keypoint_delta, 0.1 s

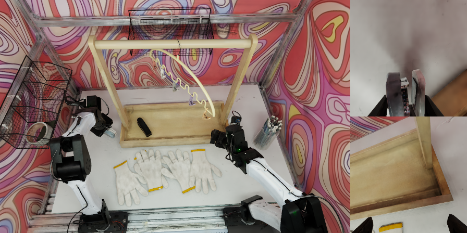R 211 850 463, -12 64 76, 95 30 -10, 93. L -366 922 540, -7 96 28, 59 -19 79, 43. Camera 987, -1 83 55, 100 1 0

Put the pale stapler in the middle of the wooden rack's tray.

R500500500 L495469464463497492509481564
